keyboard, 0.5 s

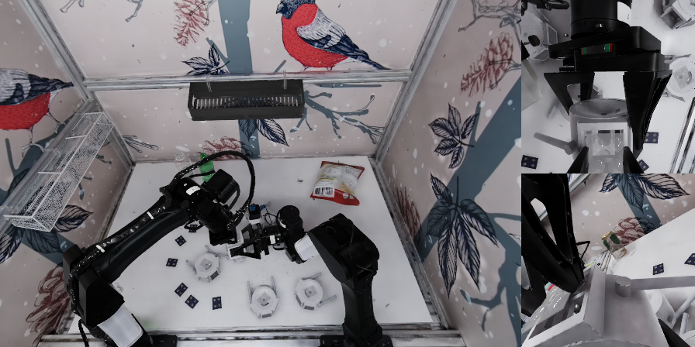R -95 751 354, -97 1 -26, -20 59 78, 78. L -102 692 353, 31 95 4, 23 -3 -97, 28. Camera 895, -2 76 65, 100 3 0

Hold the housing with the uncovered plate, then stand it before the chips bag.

R> r1 x12 L> a2 f1 w1 z14
